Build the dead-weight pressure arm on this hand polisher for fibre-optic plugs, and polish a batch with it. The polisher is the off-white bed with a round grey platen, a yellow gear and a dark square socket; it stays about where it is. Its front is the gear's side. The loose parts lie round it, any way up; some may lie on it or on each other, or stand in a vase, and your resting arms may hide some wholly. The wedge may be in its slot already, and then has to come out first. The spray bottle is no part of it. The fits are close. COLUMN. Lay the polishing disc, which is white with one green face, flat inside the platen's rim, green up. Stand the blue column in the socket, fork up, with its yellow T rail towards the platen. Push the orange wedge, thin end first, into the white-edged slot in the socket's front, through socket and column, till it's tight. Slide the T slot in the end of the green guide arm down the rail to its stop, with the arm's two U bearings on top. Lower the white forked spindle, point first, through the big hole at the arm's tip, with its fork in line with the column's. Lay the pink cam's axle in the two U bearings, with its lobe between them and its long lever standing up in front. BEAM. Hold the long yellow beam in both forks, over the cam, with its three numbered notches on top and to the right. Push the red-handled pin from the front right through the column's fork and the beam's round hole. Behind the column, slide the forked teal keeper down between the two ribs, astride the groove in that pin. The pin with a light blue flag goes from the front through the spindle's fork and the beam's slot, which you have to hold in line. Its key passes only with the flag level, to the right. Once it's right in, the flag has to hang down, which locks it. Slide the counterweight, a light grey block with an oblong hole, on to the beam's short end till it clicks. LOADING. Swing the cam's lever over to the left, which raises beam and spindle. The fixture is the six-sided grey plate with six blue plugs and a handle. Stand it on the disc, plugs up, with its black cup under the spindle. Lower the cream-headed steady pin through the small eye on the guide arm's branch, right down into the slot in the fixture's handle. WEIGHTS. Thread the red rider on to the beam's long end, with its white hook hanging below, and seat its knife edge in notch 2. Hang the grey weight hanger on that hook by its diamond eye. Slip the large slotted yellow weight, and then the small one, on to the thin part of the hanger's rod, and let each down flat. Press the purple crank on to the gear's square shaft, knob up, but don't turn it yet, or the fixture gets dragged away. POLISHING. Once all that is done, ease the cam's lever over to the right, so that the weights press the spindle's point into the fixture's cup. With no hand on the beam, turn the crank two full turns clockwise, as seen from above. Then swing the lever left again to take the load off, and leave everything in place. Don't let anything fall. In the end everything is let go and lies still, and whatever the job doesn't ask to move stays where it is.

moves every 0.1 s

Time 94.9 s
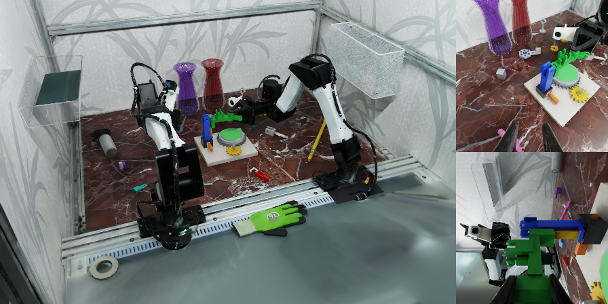C537 R496681554412501453501600500032 L456660516527547584595501469026

R496498502
R496498502
R497498501
R498499500
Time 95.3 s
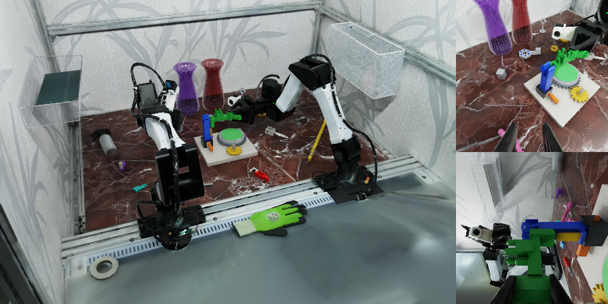C537 R496681555412500453501600499032 L456660516527547584595501469026

hold
hold
hold
R499501500500498500490
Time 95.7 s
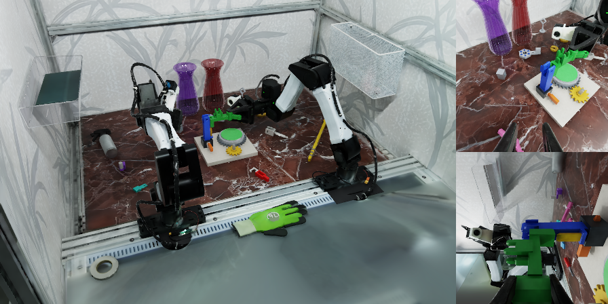C537 R495681555412500453501600498032 L456660516527547584595501469026

R499501499501497500490
R498502499501495500490
R499502497501494499490
R500503496501495499490
